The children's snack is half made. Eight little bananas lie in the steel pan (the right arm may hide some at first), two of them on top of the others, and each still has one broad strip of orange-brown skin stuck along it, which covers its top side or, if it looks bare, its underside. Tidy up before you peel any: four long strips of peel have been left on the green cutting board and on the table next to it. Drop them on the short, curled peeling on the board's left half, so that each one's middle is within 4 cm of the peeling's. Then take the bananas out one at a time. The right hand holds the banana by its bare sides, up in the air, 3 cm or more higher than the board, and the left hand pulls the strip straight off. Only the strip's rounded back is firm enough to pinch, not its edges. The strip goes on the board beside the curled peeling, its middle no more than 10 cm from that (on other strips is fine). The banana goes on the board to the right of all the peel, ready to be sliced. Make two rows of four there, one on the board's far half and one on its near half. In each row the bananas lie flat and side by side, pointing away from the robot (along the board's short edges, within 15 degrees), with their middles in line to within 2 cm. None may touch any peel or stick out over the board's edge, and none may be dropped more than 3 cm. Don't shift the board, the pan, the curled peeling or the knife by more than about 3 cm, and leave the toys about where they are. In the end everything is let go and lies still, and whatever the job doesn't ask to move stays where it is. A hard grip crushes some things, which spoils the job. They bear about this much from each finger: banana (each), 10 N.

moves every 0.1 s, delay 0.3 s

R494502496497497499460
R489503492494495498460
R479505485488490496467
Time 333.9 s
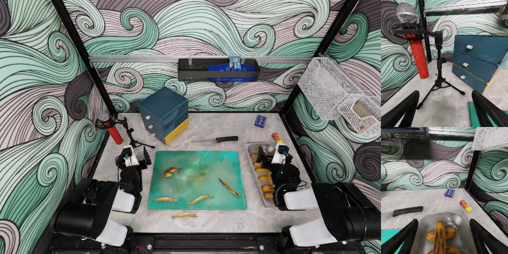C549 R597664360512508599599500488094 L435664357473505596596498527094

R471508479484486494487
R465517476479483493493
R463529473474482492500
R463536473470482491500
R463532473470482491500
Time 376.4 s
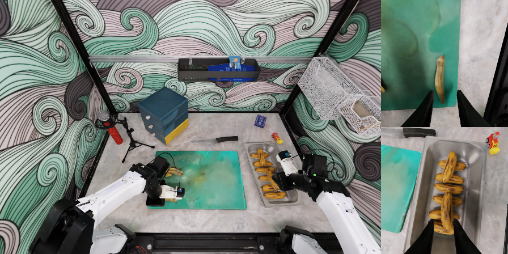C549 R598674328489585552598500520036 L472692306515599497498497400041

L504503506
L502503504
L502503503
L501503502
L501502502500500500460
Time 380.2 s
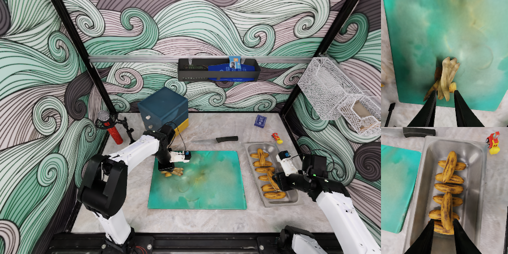C549 R598674328489585552598500520036 L478685343517598503514500401031

L500482500498498500500
L500474500494493500500
L501469501492489499500
L500478499492490499500
L500484493488487499500
L501487490485486499500
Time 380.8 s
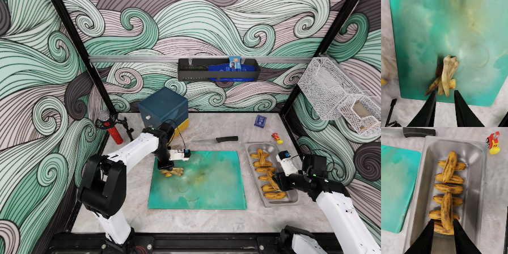C549 R598674328489585552598500520036 L478681344517599502517499402032

L502487493487487498500
L503486494489488498500
L502486492489488498500
L503486493489488498500
L503487494490490497500
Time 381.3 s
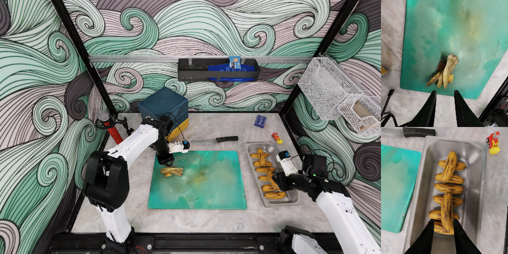C549 R598674328489585552598500520036 L477675344517598494533488406032

L503488494490490497500
L503488494489490497500
L504490494492492498500
L504492494494495498500
L503494494495497498500
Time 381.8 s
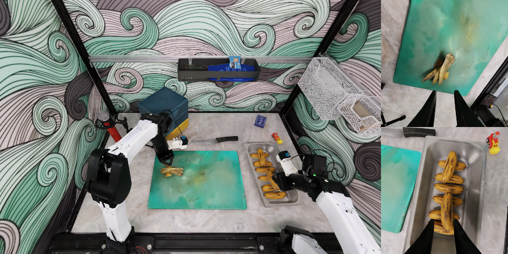C549 R598674328489585552598500520036 L477672344519597487545479413032

L504494496497499498500
L504495497498499498500
L504495498
L503496498
L502497499
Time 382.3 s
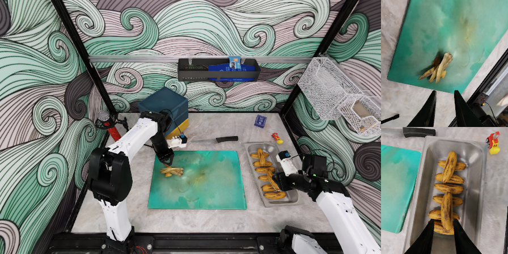C549 R598674328489585552598500520036 L477671343520597483548476416032

L501499499
hold
hold
hold
hold
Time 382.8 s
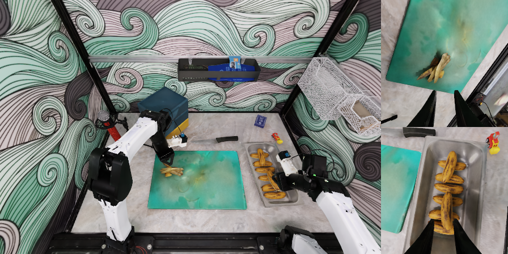C549 R598674328489585552598500520036 L478670342522596482548474416032

R501509505499500500506
R503519509499501500506
R504531511
R505535512
R504527511502501499500
R504516512505501498500
R504507512506501498500
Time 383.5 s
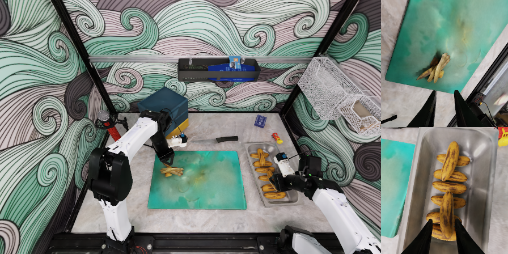C549 R598682328488587548598502520041 L478670342522596482548474416032

R504504509505501498500
R504502507503501499500
R503500505
R502500504
R501500502
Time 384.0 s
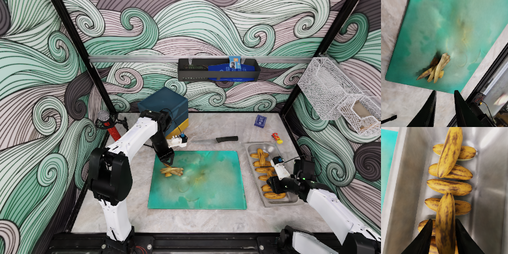C549 R599689330489586550598501520041 L478670342522596482548474416032

R501500502
hold
R501500501500501500495
R501500501500501500495
R501500501500501500495
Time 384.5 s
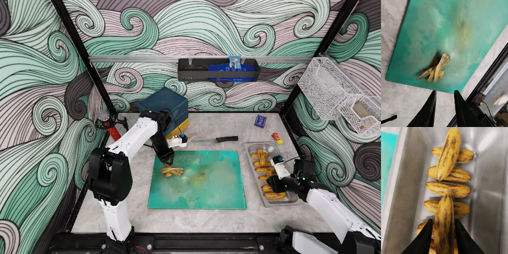C549 R599689331489586551598500520041 L478670342522596482548474416032

R500500500500500500495
R500500500500500500495
R500499500500500500495
R500499500500500500495
R500499500500500500495
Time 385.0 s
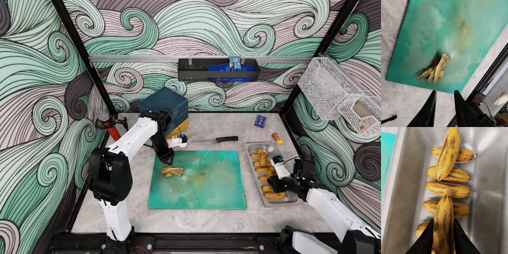C549 R599689331490586551598500519033 L478670342522596482548474416032

R500499500500500500495
R500499500500500500495
hold
hold
hold
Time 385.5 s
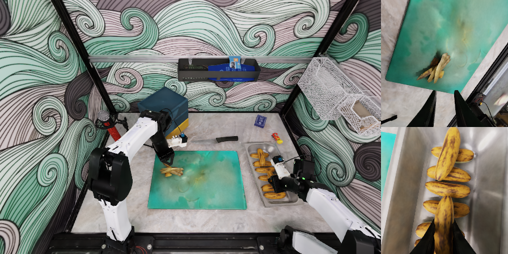C549 R599689331490586551598500519026 L478670342522596482548474416032

hold
R500493500500500500495 L503499500498497500500
R500487500500500500509 L506498499496493499500
R498472500501499499500 L510496498494489498500
R497458503503497498500 L513495494491486497500
R497456503504497498500 L514494493490485496500
R488459501506493497500 L515494492489484495500
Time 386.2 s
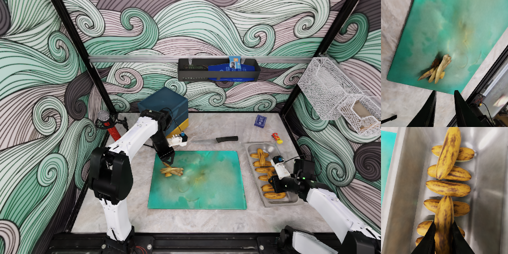C549 R599688330490586550598501519025 L479670343522596483551474418032

R479465497506490496500 L516493491489483495500
R477470496505489496500 L516493491489484495500
R472472500508489494500 L517492492489483495500
R468475502510489493500 L518492492488482495500
R468481502509490494500 L517493492489484495500
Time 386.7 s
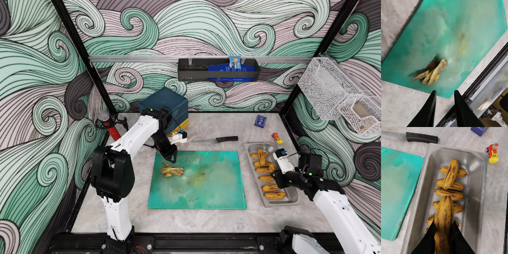C549 R594672332488582556596495527025 L482668343530593479565465433032

R469487504510492495500 L517493492489484495500
R467493506511493495500 L518493492489485495500
R463496508512493495500 L519493492490485495500
R462498509513493495500 L519493493490485495500
R463496512514495495500 L519493493490484495500
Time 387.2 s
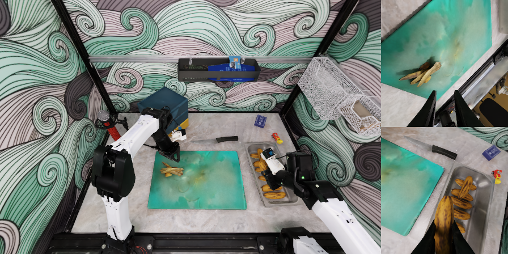C549 R579666331484577561589485543025 L486666343538590477575456451032

R463496513515495496500 L519493494490484495500
R461496514516495496500 L520492493490484495500
R461496514516495497500 L521492492489484495500
R460494514516495497500 L521491492488485495500
R459494514517494498500 L525489491486485495500
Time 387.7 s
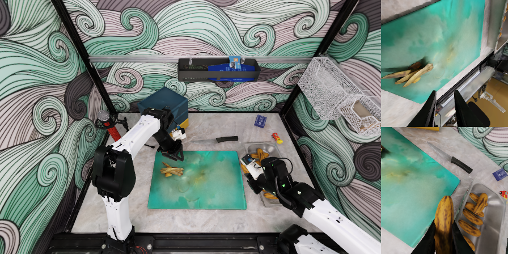C549 R563668330479573565580475555025 L491665343545586476580449469032

R458494513518493498500 L528488491484485495500
R464494512517494499500 L528488492485487496500
R468492512516494499500 L531487492482485496500
R471491512515495500500 L534486490479484496500
R480490510512497500500 L537485489476482496500
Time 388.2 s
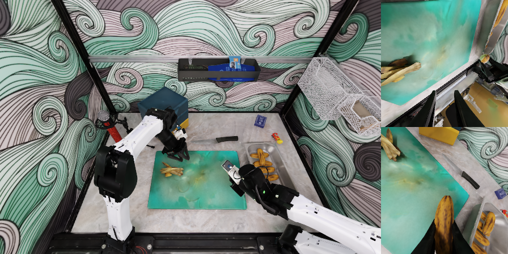C549 R546672331474566570569462561025 L498662342553581474582444490032

R488490508509499501500 L538485489474481496500
R496489507507500502500 L537488489473481496500
R497490507506501502500 L534492490475482496500
R497492505505500501500 L526494493480486497500
R498493505505500501500 L523496495483488497500
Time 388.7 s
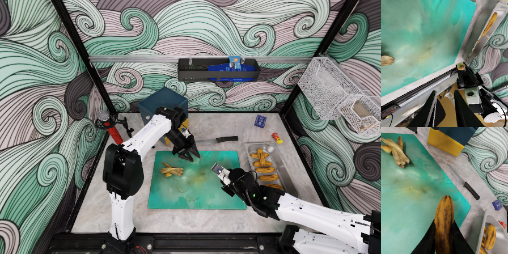C549 R538672332471560575564454562025 L511658340562572468579443523032

R498495504504500501500 L521498495485489497500
R499497502 L520499495486490497500
L518500494487492497500
L515500493489494497500
L514501494489494498500
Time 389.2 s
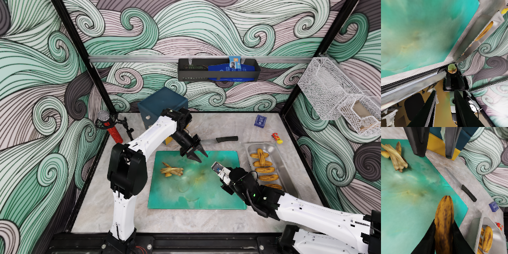C549 R538670334470556577565452560025 L518657340568565466573447544032

L514502493489495498500
L514501493489495498500
L511502492491496498500
L508503493493498498500
L506502493495499498500
